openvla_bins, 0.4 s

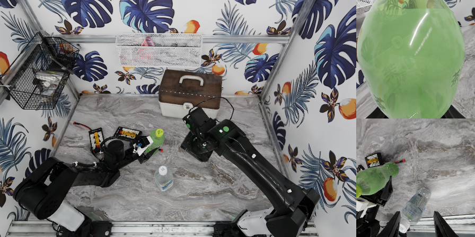R 45 115 724, -28 30 91, 81 59 5, 47. L -110 108 867, 76 -38 53, 55 81 -21, 57. Camera 885, 0 -62 -78

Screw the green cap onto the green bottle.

148 132 130 132 131 118 132 158 111 142 118 140 113 48
